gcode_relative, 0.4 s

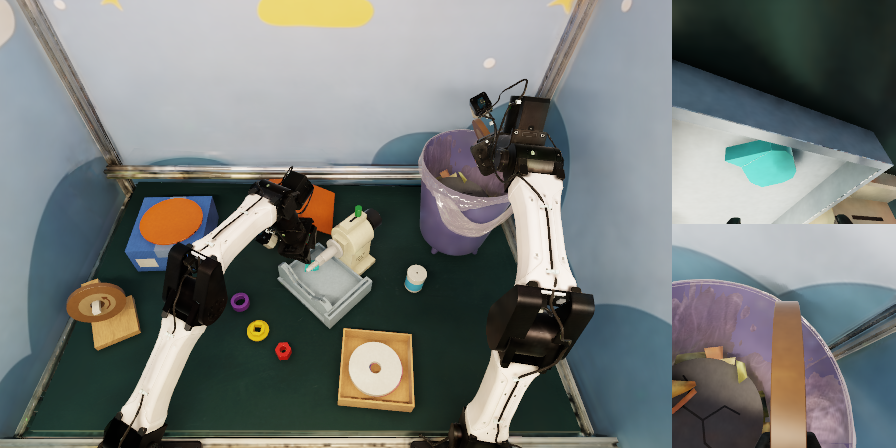R 534 -388 360, 85 -13 -51, 16 -85 49, 12. L 457 11 62, 6 -33 -94, 96 -24 14, 42. Camera -133 -43 882, 64 -2 -76, 0 -100 2

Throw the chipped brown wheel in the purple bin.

T1 G91 G1 X0.0 Y0.0 Z-0.3 A-0.3 B0.2 C-0.3 S0.0
T2 G91 G1 X0.1 Y-0.1 Z0.9 A-0.1 B-0.2 C0.0 S41.6
